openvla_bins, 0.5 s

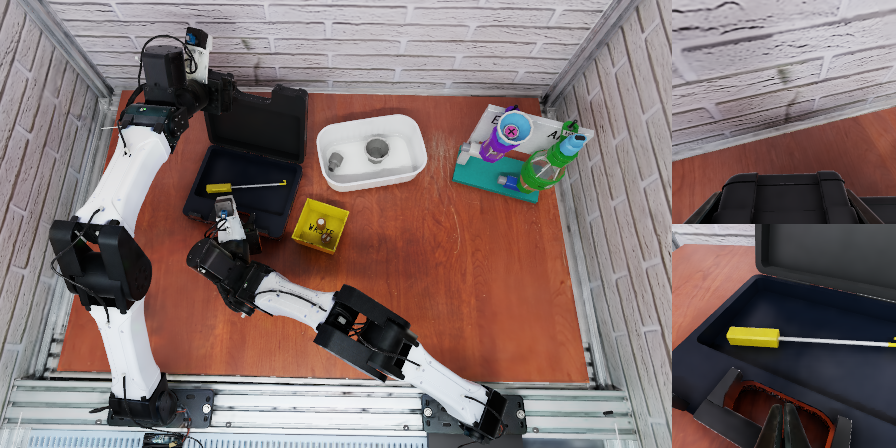R -224 -13 914, -18 -69 70, 98 -16 10, 0. L -255 -301 872, 20 -55 81, 97 24 -8, 71. Camera 911, 1 -34 -94

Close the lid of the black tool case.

128 128 128 128 128 128 0 122 140 103 183 139 126 202
